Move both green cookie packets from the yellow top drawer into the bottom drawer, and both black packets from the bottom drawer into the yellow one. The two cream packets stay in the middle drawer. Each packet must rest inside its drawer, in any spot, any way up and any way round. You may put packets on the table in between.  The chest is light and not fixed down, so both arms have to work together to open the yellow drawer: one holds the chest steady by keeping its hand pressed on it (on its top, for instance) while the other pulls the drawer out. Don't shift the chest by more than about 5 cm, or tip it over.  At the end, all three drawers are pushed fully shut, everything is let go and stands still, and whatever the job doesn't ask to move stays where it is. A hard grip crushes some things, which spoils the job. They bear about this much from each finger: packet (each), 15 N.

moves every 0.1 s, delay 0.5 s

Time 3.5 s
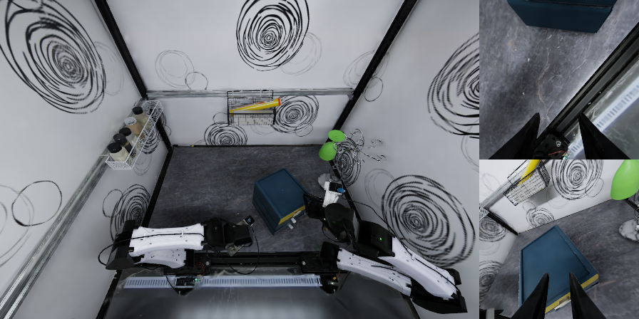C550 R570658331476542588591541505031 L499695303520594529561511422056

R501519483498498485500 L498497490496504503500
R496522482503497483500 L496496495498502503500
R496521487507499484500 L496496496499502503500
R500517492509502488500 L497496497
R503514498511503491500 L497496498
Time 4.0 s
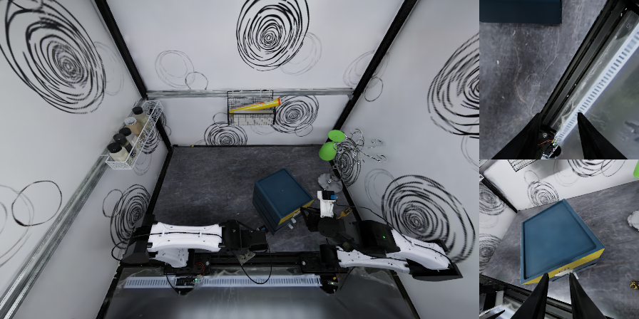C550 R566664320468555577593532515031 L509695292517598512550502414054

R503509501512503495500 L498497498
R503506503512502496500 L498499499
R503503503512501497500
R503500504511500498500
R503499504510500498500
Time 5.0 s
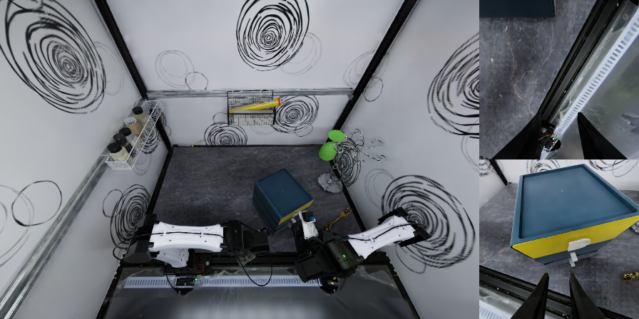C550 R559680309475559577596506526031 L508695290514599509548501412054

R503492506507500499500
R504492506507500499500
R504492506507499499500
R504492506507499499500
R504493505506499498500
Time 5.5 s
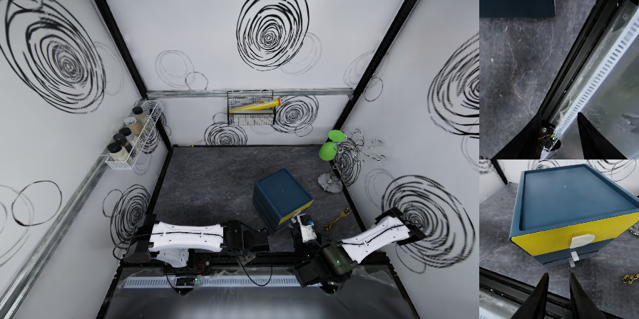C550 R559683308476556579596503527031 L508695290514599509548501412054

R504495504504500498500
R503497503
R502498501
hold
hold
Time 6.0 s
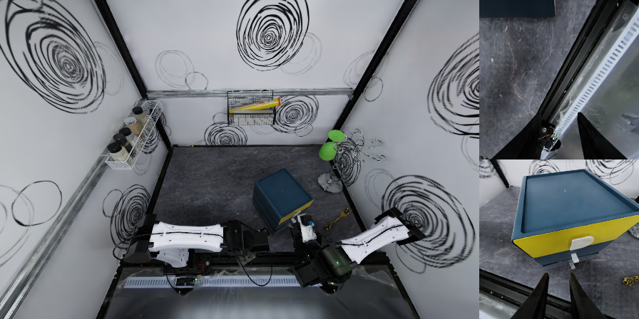C550 R559682309476554581596502527031 L508695290514599509548501412054

hold
hold
hold
R498515502502501501500
R497530504504502501500
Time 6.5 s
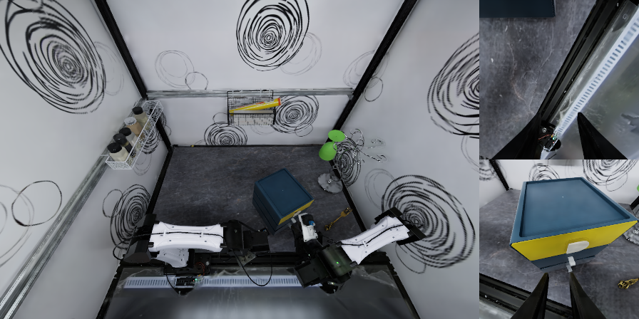C550 R560681310477551583596500527031 L508695290514599509548501412054

R497534505505503502500
R494537505505503504500
R490537505505503507500
R491534506504503508500
R491536506504504508500
R489537506505504510500
R490534505504504509500
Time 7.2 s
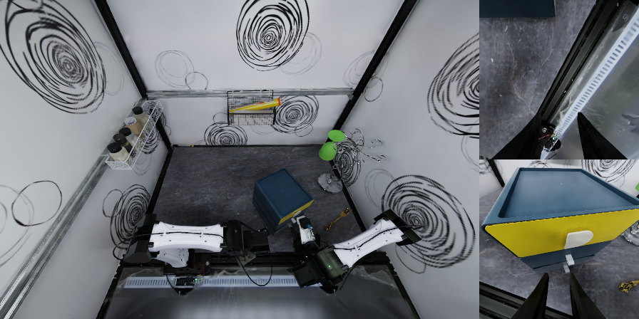C550 R561689311479548585596495526031 L508695290514599509548501412054

R488530509503504509500
R485526512502503511500
R485517514501502510500
R484509513501499506500
R482502512501498504500
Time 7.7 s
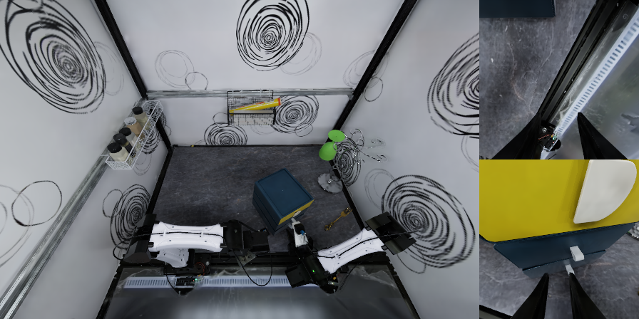C550 R560704314482541590597492523031 L508695290514599509548501412054

R482499513501498503500
R484498513
R485498514
R485498514
R485498514
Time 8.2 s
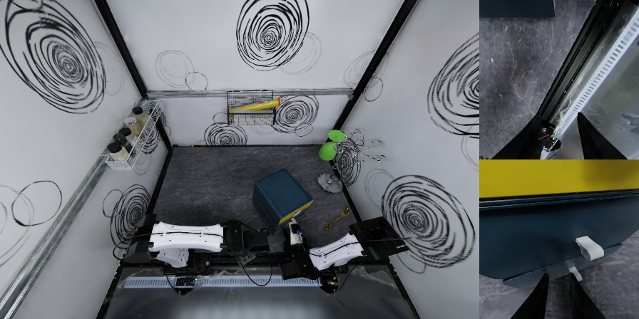C550 R559712318484538591598498518031 L508695290514599509548501412054

R486498510500498502500
R488499505499497503500
R495497496496498503500
R501495488494498503500
R507493486490501503500
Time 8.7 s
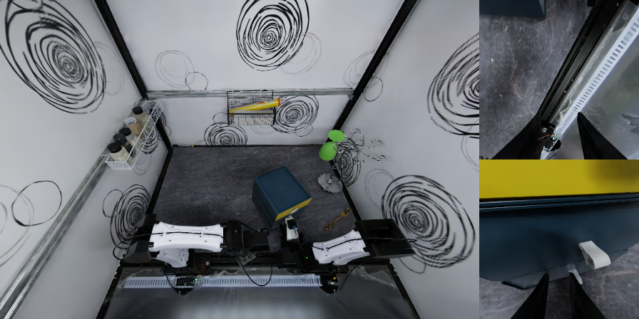C550 R556713324485537592598496518031 L508695290514599509548501412054

R510494487488504502500
R514498491488506500500
R513502493490505498500
R512503493490505498500
R509501494490505500500
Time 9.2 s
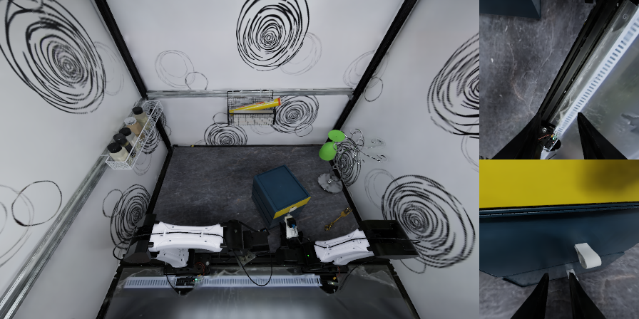C550 R556711324484537591598496519031 L508695290514599509548501412054

R506499494490505501500
R505499494490504502500
R506500494490505501500
R505501494491504501500
R502501495493503501500
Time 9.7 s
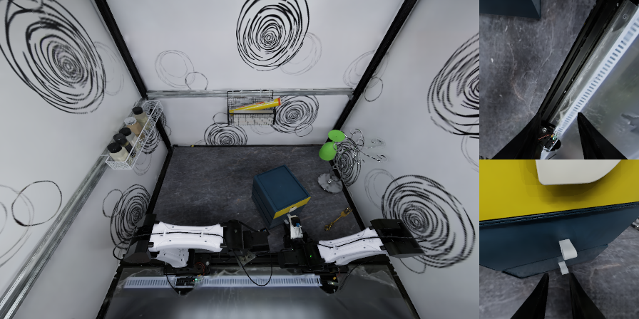C550 R560709321489545589599497514031 L508695290514599509548501412054

R499502496495502501500
R497501497496501502500
R496501497496501502500
R495501497496501502500
R495500498497501502500
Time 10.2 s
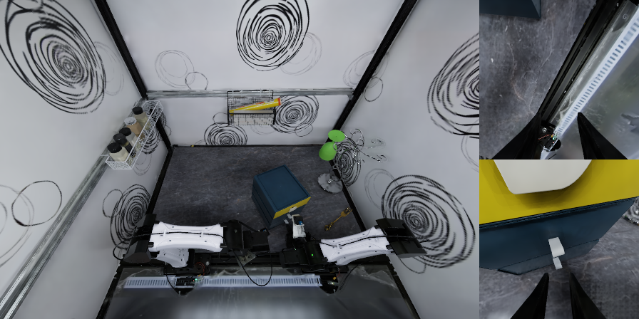C550 R563708320493551586600497509031 L508695290514599509548501412054

R497501499
hold
hold
hold
hold
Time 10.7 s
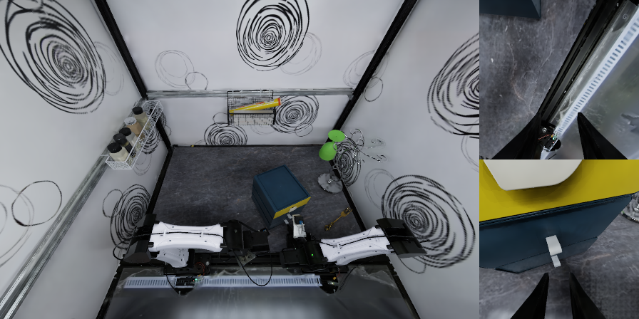C550 R563708319494553584600498508031 L508695290514599509548501412054

hold
R498509507505500501500
R498518513509500501500
R499524519513501501500
R499522522515501501500
R493511520513500504500
R490501519511499506500
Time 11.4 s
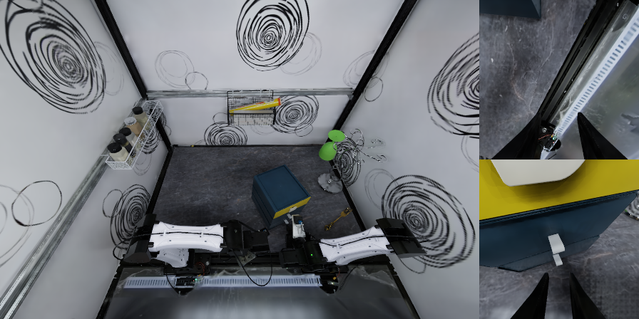C550 R562708319494555584600499508031 L508695290514599509548501412054

R490494513509498505495
R494494509507498502495
R498495505506498500494
R503496504505500499500
R506497503504500498500
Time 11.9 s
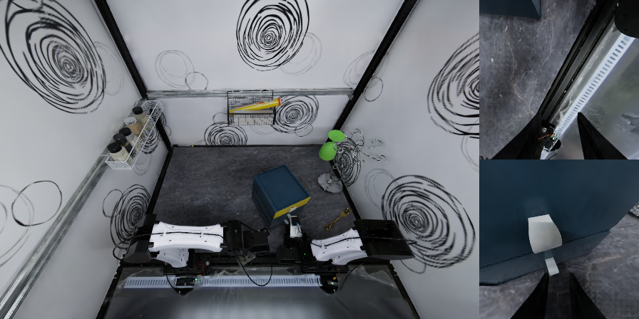C550 R564718324497547588600497505031 L508695290514599509548501412054

R505497503504501498500
R505498503503501498500
R504498502
R503500501501500499495
R502500500500500499495
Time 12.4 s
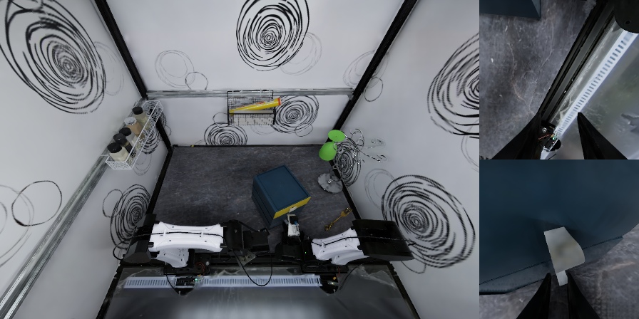C550 R561718326493544590600501508024 L508695290514599509548501412054

R501501500500500500493
R501501500500500499493
R505500492494500499493
R509500484489500498493
R512500476481500498495
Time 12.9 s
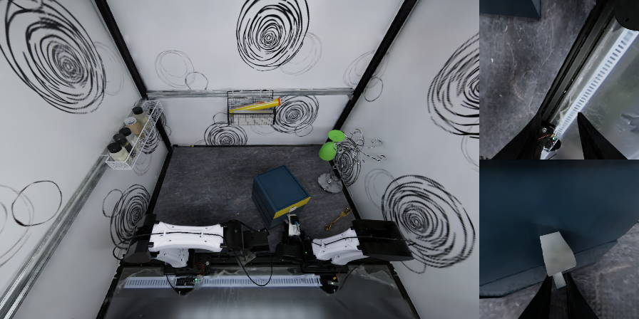C550 R561717327494541591600499507020 L508695290514599509548501412054

R515502472475501496506
R513504478479501496500
R513505478479501495500
R513506477479501495500
R513504477479501495500
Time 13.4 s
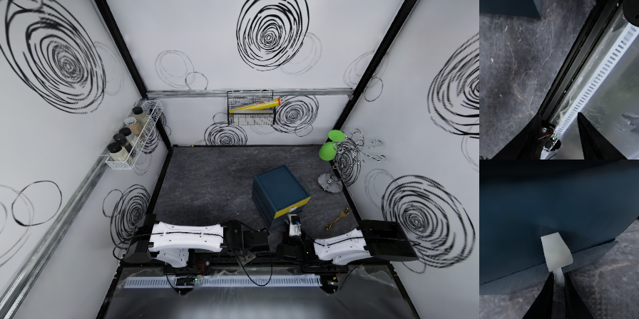C550 R562716325493544589600501508016 L508695290514599509548501412054

R511503482484501496500
R511503483485501495500
R510503484486501496500
R509501484486501496500
R509502484486501496500
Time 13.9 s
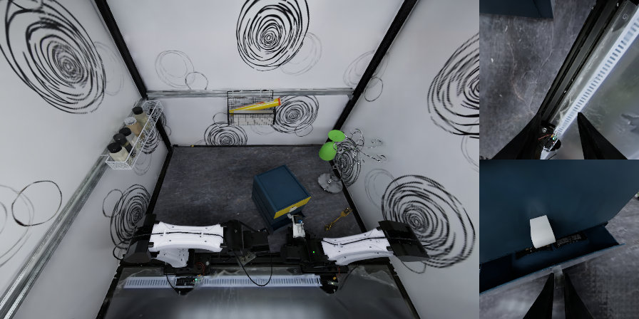C550 R565715318493563577600502507015 L508695290514599509548501412054

R510502483486500496500
R509502483486500496500
R508502486488501497500
R507502489491501496500
R506502491492501497500
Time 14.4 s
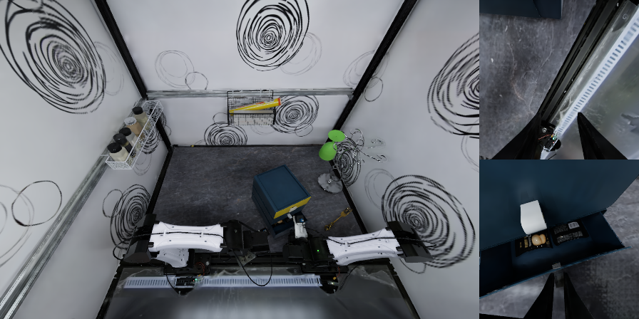C550 R566715314493572569600502507015 L508695290514599509548501412054

R506501492493501497500
R506501493494501497500
R506501493494501497500
R505501494495501497500
R505502495496501498500
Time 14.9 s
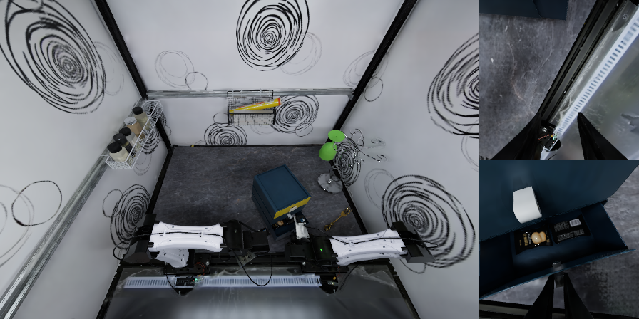C550 R567715311493578563600503508015 L508695290514599509548501412054

R504502497498501498500
R503502499
R503501500
R503501500
R503501500
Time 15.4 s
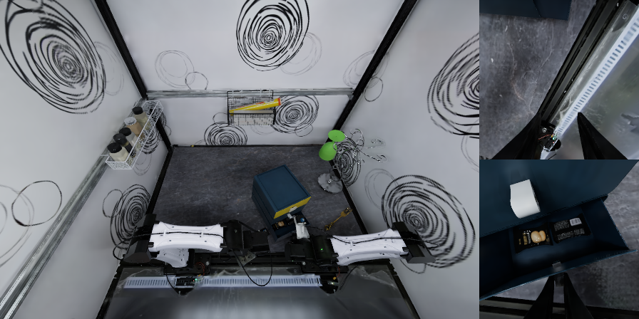C550 R567715310494580559600502508015 L508695290514599509548501412054

R503501500
R503501500
R503501500
R503501500
R503501500
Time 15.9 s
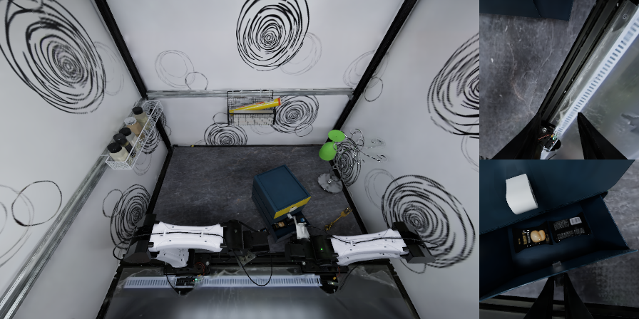C550 R568715309494581558600502507015 L508695290514599509548501412054

R503501501
R502501501
R502501501
R502501501500500499514
R502501501500500499512
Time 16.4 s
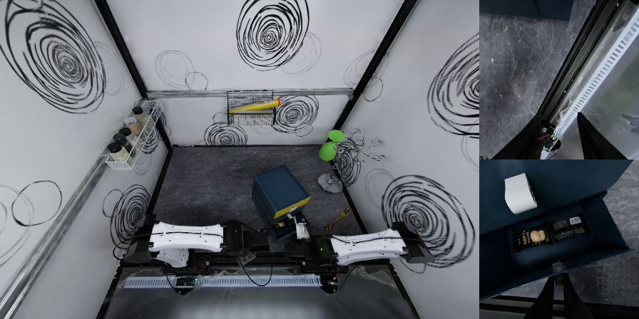C550 R568715309495581558600502507015 L508695290514599509548501412054

R499500501500500501507
R490498501500499505500
R487498501500499507500
R487498501501499507500
R488498500501499506506
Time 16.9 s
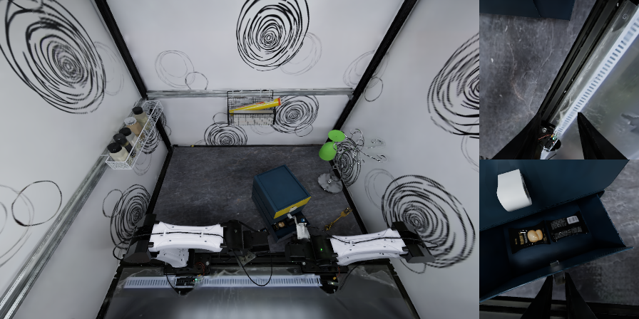C550 R570716309498581558600498506023 L508695290514599509548501412054

R491498500501499504506
R493487502497499502500
R495475503494499501500
R495463503497499501500
R495456502501497501500
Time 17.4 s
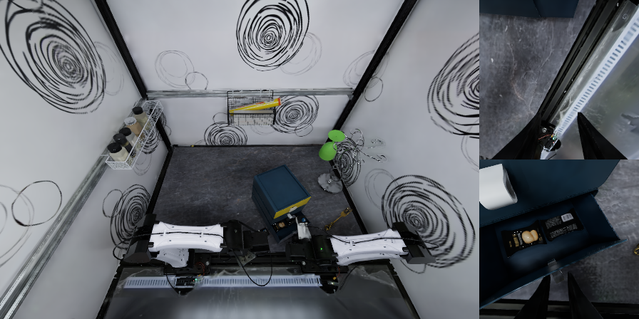C550 R571716309499582558600498505027 L508695290514599509548501412054

R508457503501499500500
R520458505499501500500
R526460507499502500500
R530464506496502499508
R531468503494501497508
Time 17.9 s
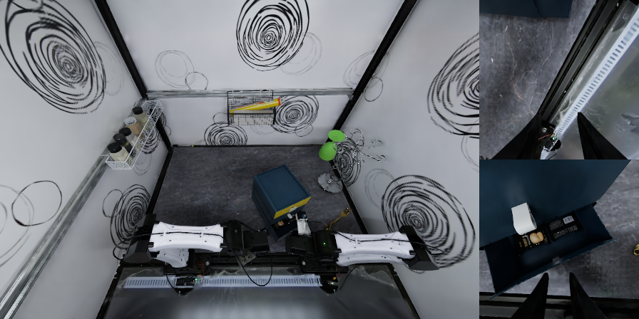C550 R568709311496583556600503504032 L508695290514599509548501412054

R528475501492499495509
R523478500492497496505
R516483500492494497506
R512485502492494498500
R507487504494493499507 L513502506502501500495
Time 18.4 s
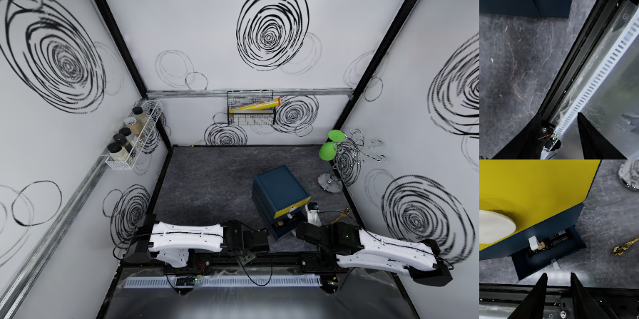C550 R574693314494583556600509498037 L508695290514599509548501412054

R503488506496492500505 L527504513504501500495
R500490507496492500500 L537505518505502500490
R499489510498493501500 L543504522507503499490
R499487514499494502500 L545503524508503498490
R499487517501494503500 L545503523508503498490
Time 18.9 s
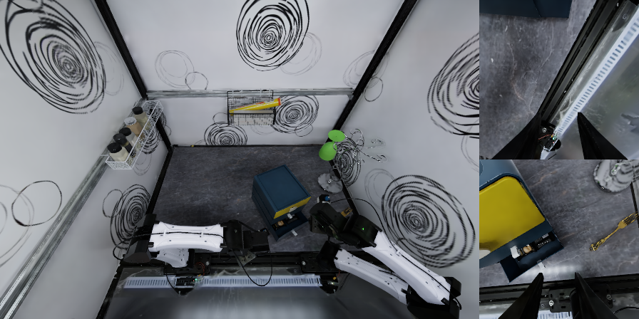C550 R585686316502587549599504489048 L508695290514599509548501412053

R501486520502495503500 L544504524508503498490
R503486523503495503500 L543504525508503498490
R504486524504496502500 L542504525508503499490
R507485526506496502500 L543504525508503499490
R509485527507496502500 L542505525508503499490
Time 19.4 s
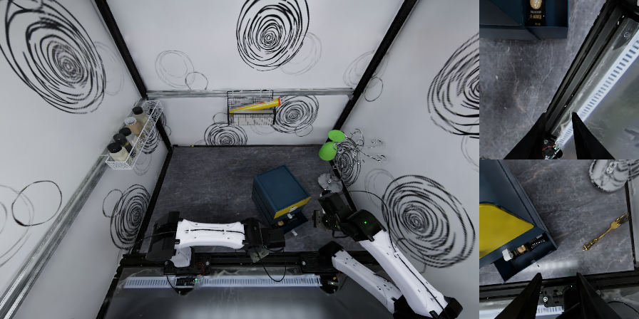C550 R589685319504590543599501489051 L521697295511598514545507411037

R511484527507497501500 L539505524508503500490
R505485523507496501500 L527504519507502500493
R505485521507496501500 L522503517506502500493
R506486519507497501500 L517503515505502501494
R509485518507499501500 L518502515505501501495
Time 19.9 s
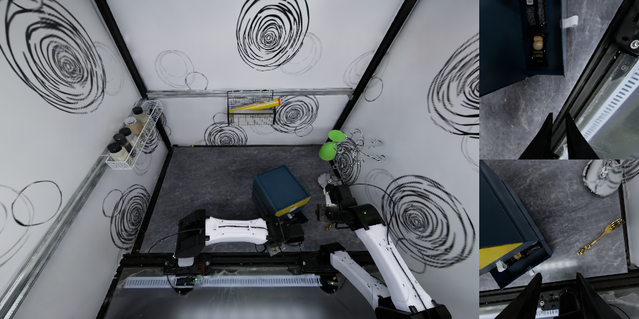C550 R595684324505591541599500486051 L538700302512597521542514410019

R507486518507498501500 L515504514504501501500
R505486517507498501500 L510504513504501502500
R503486516507498501500 L508504511503500502500
R502486515507498501500 L508503511503500502500
R502486514507498500500 L507504510503500502500
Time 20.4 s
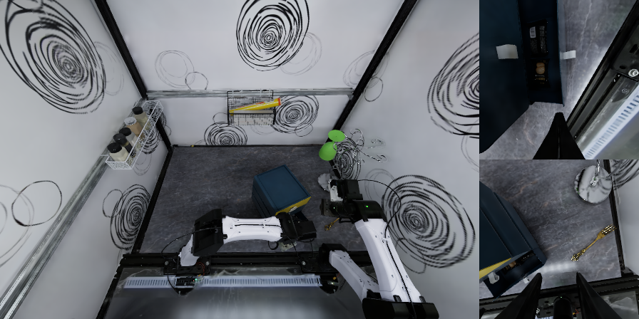C550 R600683329507590542599499484051 L550701307513596526539519410001

R503487514507499500500 L506504510503500502500
R503487514507499501500 L505504510503500502500
R501487513506499501500 L503504509
R499487512506498501500 L501503508
R497487511506498501500 L499503507
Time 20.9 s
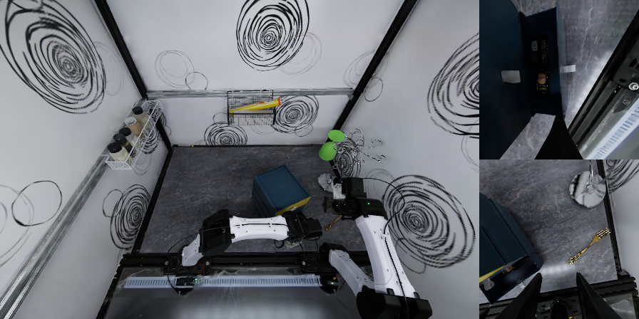C550 R604682332509590543599499483051 L555701310513595529538522410000

R497487510506498501500 L499503507
R497488510506498501500 L499503507
R497488510506498501500 L500503507
R497489509505498501500 L500503506
R498493506503499501500 L500502503
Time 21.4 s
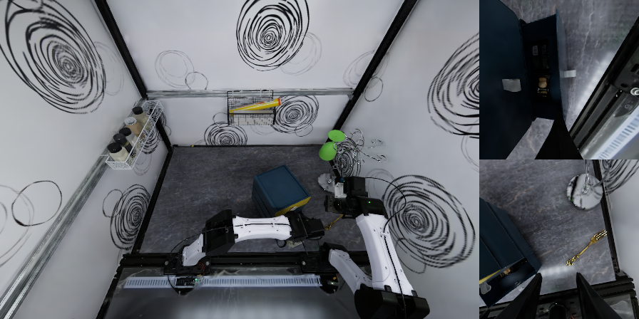C550 R605682333510589544598498482051 L557702311513594530538523410000

R498497503
hold
hold
hold
hold
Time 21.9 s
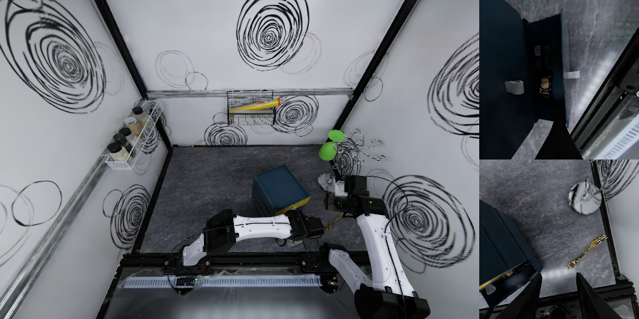C550 R605679335509587548599499483051 L557702312512594531538525411000

L500510506502499502500
L499520513504498504500
L500527512504498504500
L500529509503498502500
L503520498499499499500
L506512489495499497500
L510508481492500495500
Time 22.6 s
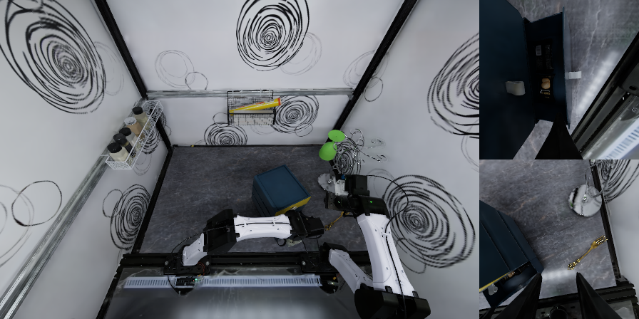C550 R605679335508587549599500484051 L556703313511594532538526411000

L512508473489500494500
L513508469486499494500
L515507464485499493500
L516507461484500493500
L518506459483500493500
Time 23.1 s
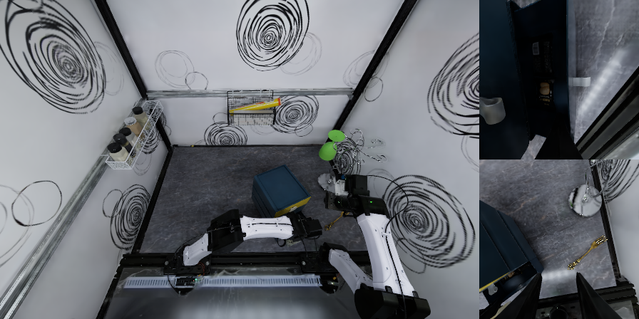C550 R605679335508587549599500484051 L557710315508594534538528412000

L515505467486500494500
L511504475490500495500
L506497487493500497506
L502491494494500497506
L498481500495500498522
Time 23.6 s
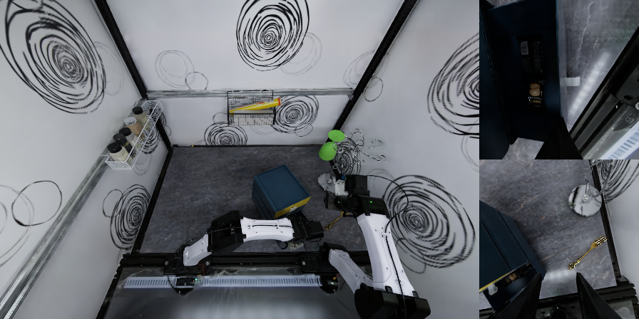C550 R605679335508587549599500483051 L560711308513596523540516410000

L494471506496500499521
L493472508496500499540
L491476508497501499537
L490482506498501499524
L491483503498501498505
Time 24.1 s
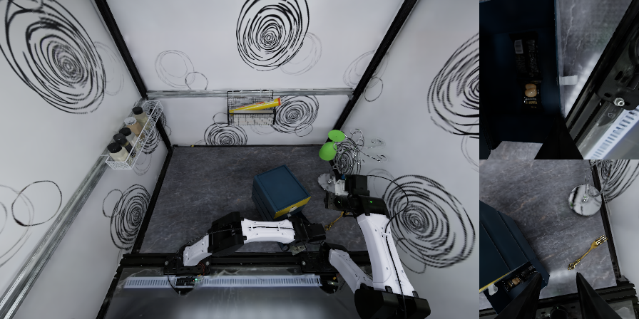C550 R605679335508587549599500483051 L562711304516597517541509409005

L493483502498501497500
L492483503498501498500
L490486504
L490487503
L492487500
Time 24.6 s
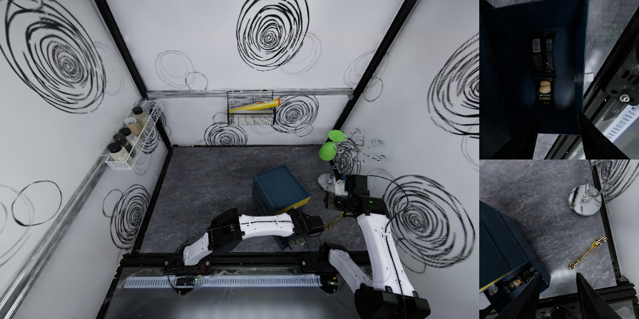C550 R605679335508587549599500483051 L560708308513598515542509409057

L494487497498501498500
L496488495498501498500
L496488495498501498500
L496488495498501497500
L496488495498501497500
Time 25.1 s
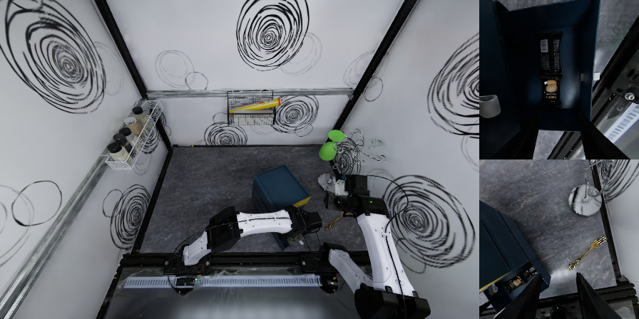C550 R605679335508587549599500483051 L559707311513598516541509409057

L497489496498501497500
L500493497
L500499498
L500503500
L500503500
L502502501
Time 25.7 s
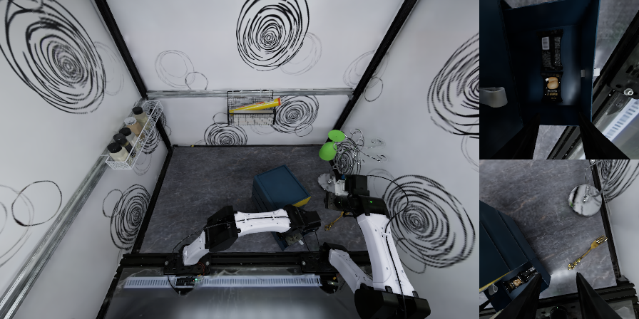C550 R605679335508587549599500483051 L557705311514598515541508409057

L501502501
L501501501
L501502501
hold
hold
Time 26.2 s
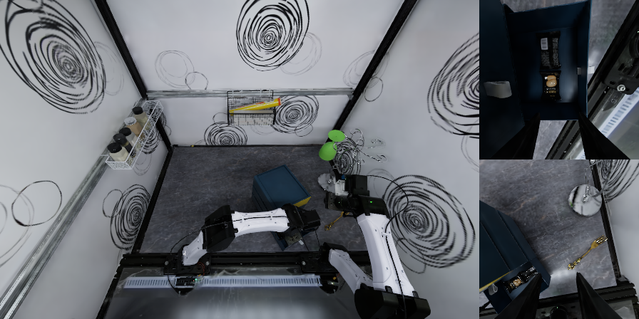C550 R605679335508587549599500483051 L557703310516598513540506409057

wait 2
L502513502
L504522502
L504524502
L506525500
L507526498
L505523497
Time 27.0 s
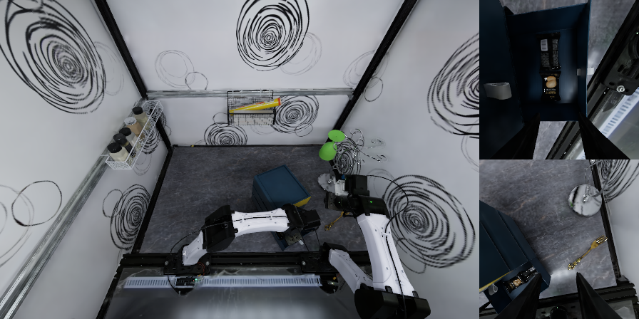C550 R605679335508587549599500483051 L557703310516598514540506409057

L504519493
L505514490
L506511489
L506511488
L507509487
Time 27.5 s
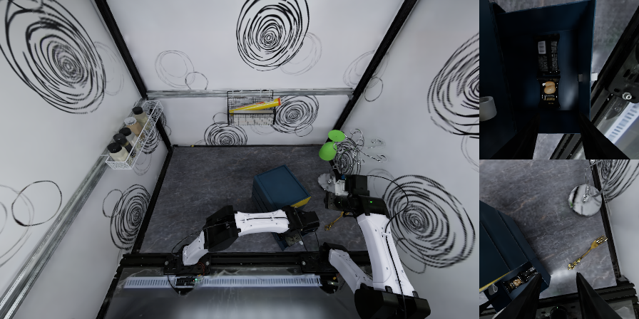C550 R605679335508587549599500483051 L559708310518597514541506409057

L509506487
L509504489
L507504491
L505505492
L504506493
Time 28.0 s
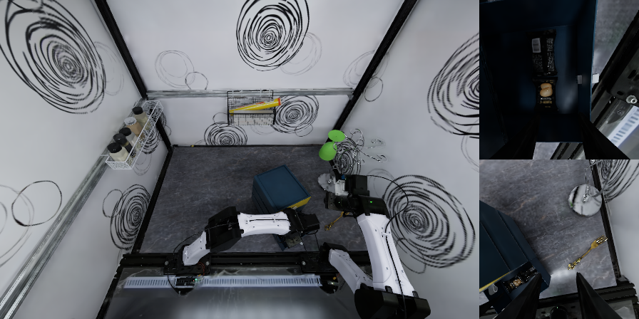C550 R605679335508587549599500483051 L560711309517598513540506409057

L504506493
L504506493
L504505493
L503505493
L501504494
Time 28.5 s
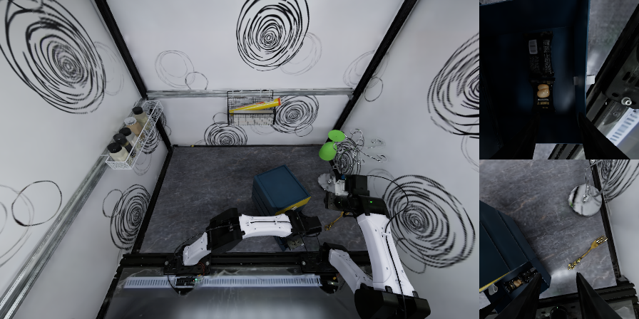C550 R605679335508587549599500483051 L561711308517598514541506409057

L501503494
L501503494
L501503494
L501503494
L501503494
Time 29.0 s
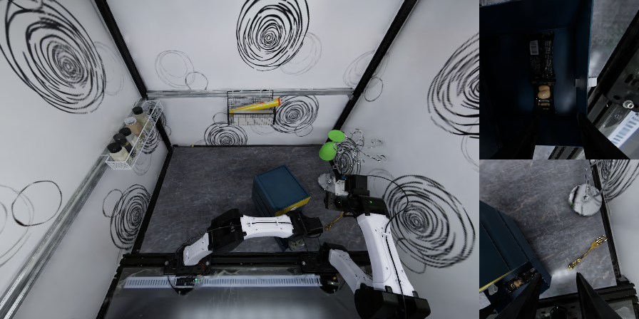C550 R605679335508587549599500483051 L561712308516597516541508409057

L501503494
L501503495
L501503495
L501503495
L501503495
L501503495
L501503495
L501503495
L501503495
L503503493
L504503490
L505503488
L507503486
L507503486
L507503486497501499500
L507504486497501498500
L507503486496501498500
L507504486496502498500
